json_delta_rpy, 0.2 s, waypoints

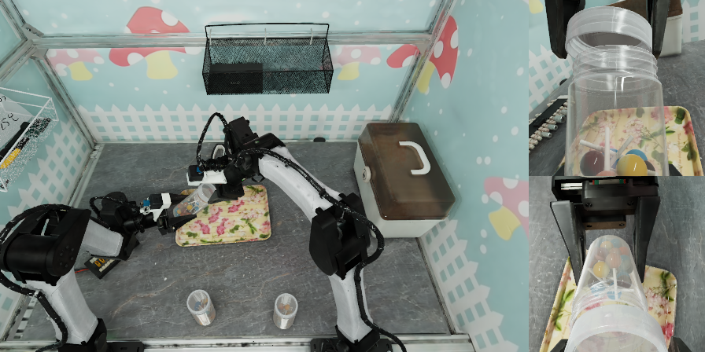R 358 50 205, 1 69 -72, 94 25 25, 55. L 350 117 139, 32 -95 -4, -92 -30 -25, 54. Camera -123 -80 864, 63 -2 -78, -2 -100 1

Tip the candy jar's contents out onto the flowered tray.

{"right": {"position": {"x": -9.9, "y": -4.6, "z": 11.6}, "rotation": {"roll": 0.8, "pitch": 1.2, "yaw": 0.3}, "grip": 0.47}, "left": {"position": {"x": 0.0, "y": -0.1, "z": 2.9}, "rotation": {"roll": -0.1, "pitch": -1.0, "yaw": -0.5}, "grip": 0.15}}
